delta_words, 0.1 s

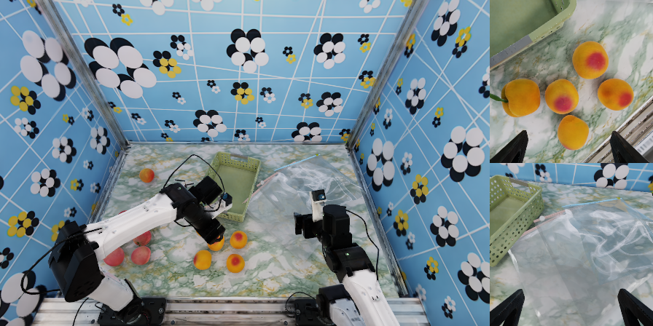R 214 728 377, -12 58 81, 99 0 15, 92. L -112 766 337, 24 97 6, 69 -13 -72, 82. Camera 904, 0 77 63, 100 0 0

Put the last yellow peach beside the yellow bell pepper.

R right 0 open 1 L right 2 up 2 tipaway 0 open 1
